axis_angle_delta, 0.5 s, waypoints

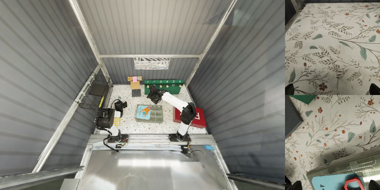R 354 -43 163, 39 22 -89, -47 -79 -40, 79. L 394 322 58, 88 18 -45, 16 -98 -9, 94. Camera -147 49 897, 61 1 -79, -1 -100 -2

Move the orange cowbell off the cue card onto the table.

right position: -5.8 3.2 0.2; rotation: -0.19 0.92 -0.33 21.6; gripper: 7.8
left position: 0.0 0.0 0.0
